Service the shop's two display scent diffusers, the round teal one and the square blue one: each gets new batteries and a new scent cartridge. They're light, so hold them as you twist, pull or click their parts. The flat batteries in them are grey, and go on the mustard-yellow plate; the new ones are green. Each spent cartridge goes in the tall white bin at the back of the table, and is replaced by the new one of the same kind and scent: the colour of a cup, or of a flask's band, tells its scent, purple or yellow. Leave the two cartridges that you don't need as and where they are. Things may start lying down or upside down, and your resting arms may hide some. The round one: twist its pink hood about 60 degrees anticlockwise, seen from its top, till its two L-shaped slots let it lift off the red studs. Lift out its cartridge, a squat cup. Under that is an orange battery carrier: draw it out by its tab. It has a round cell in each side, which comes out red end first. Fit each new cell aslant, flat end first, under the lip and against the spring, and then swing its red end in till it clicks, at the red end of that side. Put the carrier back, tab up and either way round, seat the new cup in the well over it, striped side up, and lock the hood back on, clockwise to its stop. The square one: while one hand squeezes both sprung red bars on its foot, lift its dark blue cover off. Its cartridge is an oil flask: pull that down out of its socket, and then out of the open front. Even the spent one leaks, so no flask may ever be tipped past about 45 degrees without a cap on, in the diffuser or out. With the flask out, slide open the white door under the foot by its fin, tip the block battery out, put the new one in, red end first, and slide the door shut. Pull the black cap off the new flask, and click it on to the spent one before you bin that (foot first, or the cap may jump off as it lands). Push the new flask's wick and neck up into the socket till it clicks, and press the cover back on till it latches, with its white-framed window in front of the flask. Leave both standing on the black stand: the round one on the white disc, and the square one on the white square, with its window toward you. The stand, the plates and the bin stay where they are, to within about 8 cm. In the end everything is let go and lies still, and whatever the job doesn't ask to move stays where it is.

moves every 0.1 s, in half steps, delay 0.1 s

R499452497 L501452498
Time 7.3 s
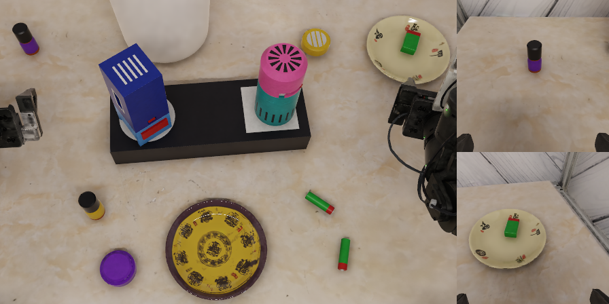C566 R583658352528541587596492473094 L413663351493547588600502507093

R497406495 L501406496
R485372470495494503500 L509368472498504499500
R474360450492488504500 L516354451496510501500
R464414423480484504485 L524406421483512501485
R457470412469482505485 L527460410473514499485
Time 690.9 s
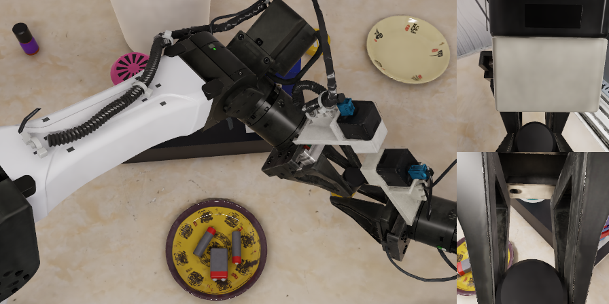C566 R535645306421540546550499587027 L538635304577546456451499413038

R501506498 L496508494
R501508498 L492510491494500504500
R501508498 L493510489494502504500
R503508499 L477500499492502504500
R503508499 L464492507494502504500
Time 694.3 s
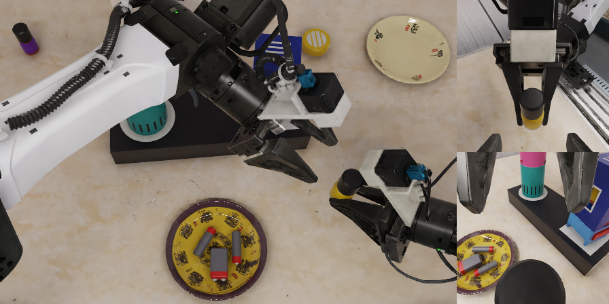C566 R534646305421542545550502586027 L526631308577546456451498413049

R477430556508510501490 L446490510503480499500
R479422563512512502490 L451494513503478499500
R475424563510514501490 L449506513501478503500
R465412568510512501490 L431516511498472506500
R474422559512512502490 L448510517501478504500
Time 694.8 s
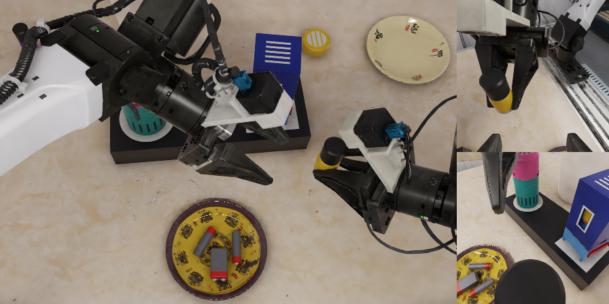C566 R528638313423545546553504585027 L512627307583545466463498407049

R476430561512512502490 L449506515501476503500
R473432563510514501490 L445508514501476504500
R461420574509514503490 L429516512498472506500
R471428562511512504490 L447512514500478506500
R471432564513512504490 L447510514501478504500
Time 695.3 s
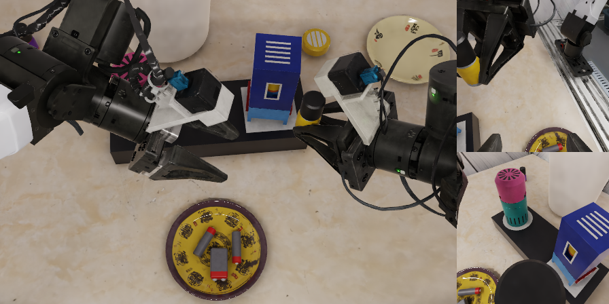C566 R522630324426546549557504582027 L499626308587544479477499403049

R467440569511514504490 L444514511498476506500
R454434582511514504490 L425518511496472507500
R465438567513512504490 L446514512498478506500
R467440569513512504490 L444514509496478507500
R464444572513514504490 L439520505493478508500
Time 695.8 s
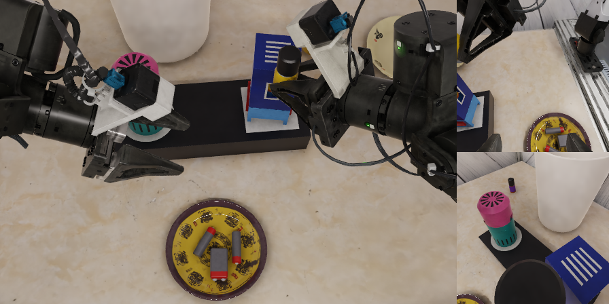C566 R516625334430547553562504579027 L487624309590544492491501400049

R451442585511514504490 L422522506491472508500
R461448567513512504490 L442520504493480508500
R463450568513512506490 L443518500494482506500
R461452574513514506490 L439520501494480506500
R448452588513514506490 L421520503492476506500
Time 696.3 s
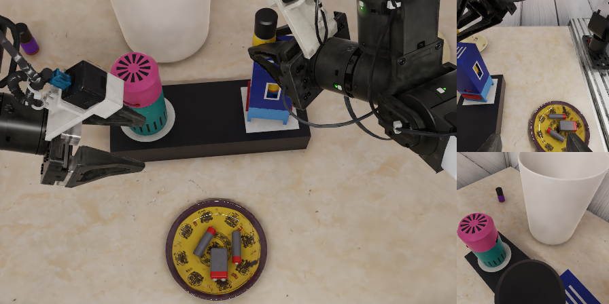C566 R509622346434548558567503574027 L474623310589544506506501400049

R459456568513512504490 L444518498494482504500
R461458567513512504490 L447516495492486504500
R460456571513514506490 L441518493491484503500
R448454586511514506490 L425514497491480501500
R461464567509512505490 L446512493491486501500
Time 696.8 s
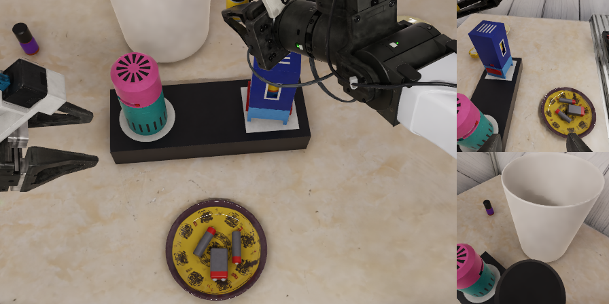C566 R500620359437547562571502570027 L460623312586546521523501403049

R462468565509512503490 L478512489494498500500
R461472567508514502490 L499510489494504500500
R448468582508514502490 L504508493494504498500
R461476561506512502490 L506508496494504498500
R464482560504512501490 L505506497494504498500
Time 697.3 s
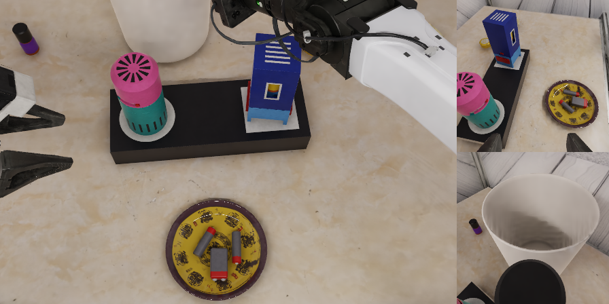C566 R492617373441545567575501566027 L455623311585547525528500404049

R463482561504514501490 L503506499
R454476575505514504490 L502506501
R462482557504512501490 L501504503
R470490547502510501490
R474490540502510501490
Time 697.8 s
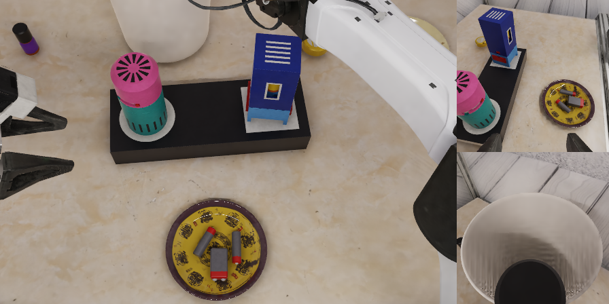C566 R485616384445545571579501561027 L455624311585547523527498404049

R474486542504510501490
R475488536504508501490
R478492529502506501490
R482494523502506501490
R485494520502506501490
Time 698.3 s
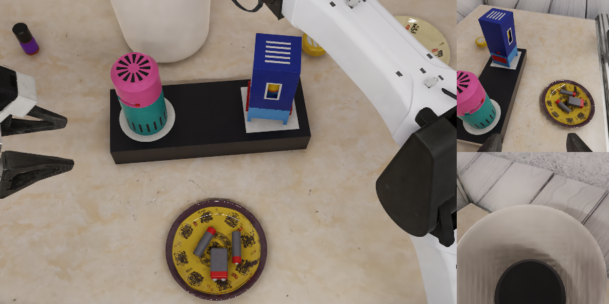C566 R481615391448545573581501558027 L455624311585547523527498404049

R486494518503506499490
R483494520
R483494520504504501490
R487498515
R491500508
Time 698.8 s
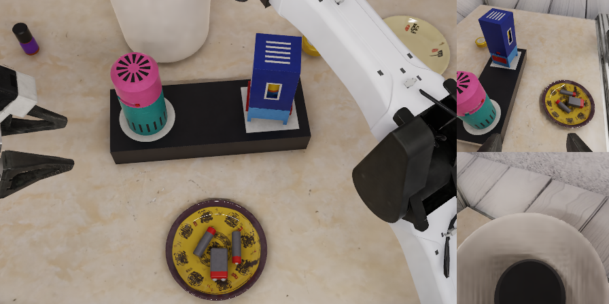C566 R479615394449545574583501556027 L455624311585547523527498404049

R492496506
R492492506
R492488506506504502490
R492490506506502502490
R492492506
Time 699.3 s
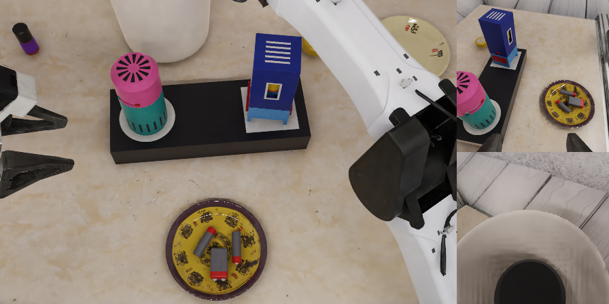C566 R479615395450546574583501556027 L455624311585547523527498404049

R494494504
R498496506
R501496504
R499496502
R500494500
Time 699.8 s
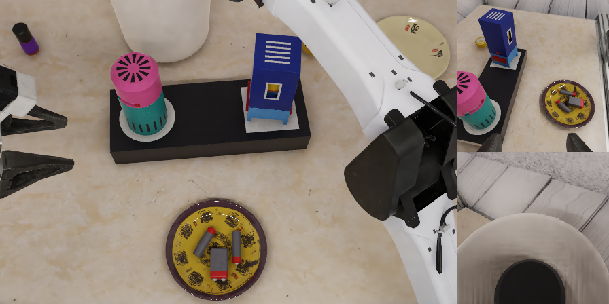C566 R478615395450545574583501555027 L455624311585547523527498404049

R500494500
R500496500
hold
hold
hold
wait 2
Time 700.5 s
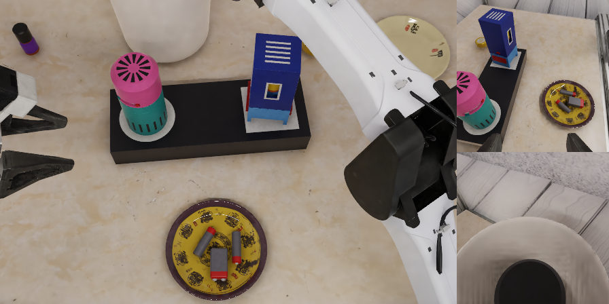C566 R478614395450543575583501555027 L455624311585547523527498404049

hold
R503496499
R503492499
R503492499
R501492498
R501500498
R501504498
R501510498
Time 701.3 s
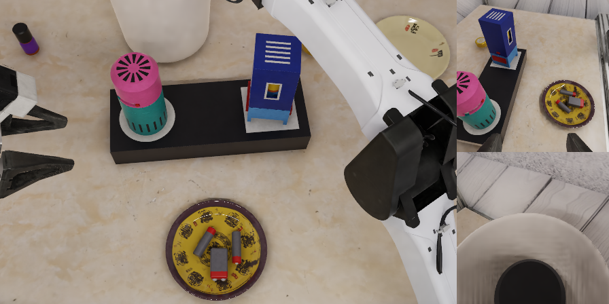C566 R477617396450545574583501555027 L455624311585547523527498404049

R503500499
R503486499505500504490
R503474497509500505490
R503466497509500505490
R503466497509500505490
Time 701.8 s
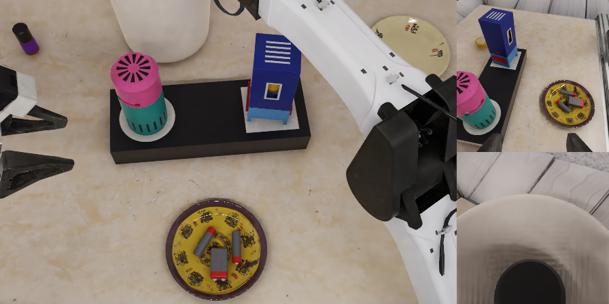C566 R477624395451548573583501555027 L455624311585547523527498404049

R503466499507500504490
R503470499505500504490
R503470497505500504490
R503470497505500504490
R503470497505500504490
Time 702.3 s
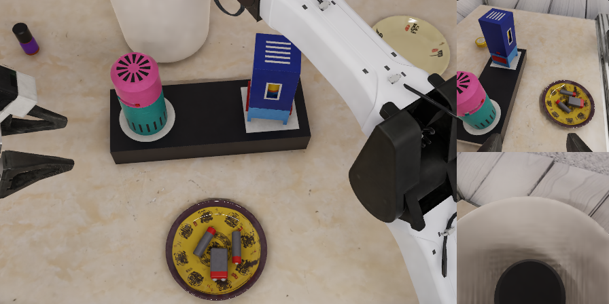C566 R477623395451547573583501555027 L455624311585547523527498404049

R503476499
R500488500
hold
R499508502
R499508502
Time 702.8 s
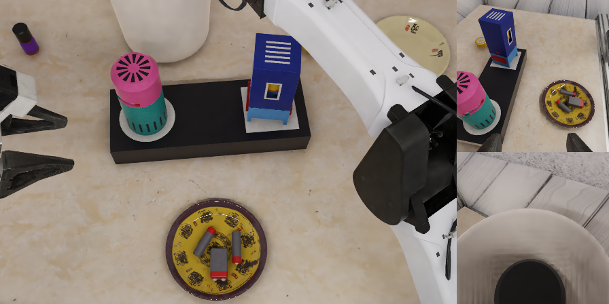C566 R478618395450544575583501555027 L455624311585547523527498404049

R499508502
R499508502
R499508502
R499508502
R497508501
R498508499
R499508502
R499508502498500499524
R499506502498500499524
R498506499498500499521
R500508500
R500514500
R500514500
